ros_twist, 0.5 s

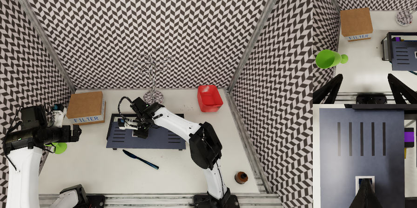R 299 70 129, 3 43 -90, 100 -2 2, 0. L 237 346 265, 58 0 -82, 0 -100 0, 96. Camera -119 -37 889, 63 0 -78, 0 -100 -1

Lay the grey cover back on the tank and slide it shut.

right_twist: {linear: {x: 0.063, y: 0.001, z: 0.004}, angular: {x: -0.01, y: 0.01, z: 0.01}}
right_gripper: {position: 0.000}
left_twist: {linear: {x: 0.000, y: 0.000, z: 0.000}, angular: {x: 0.00, y: 0.00, z: 0.00}}
left_gripper: {position: 0.096}
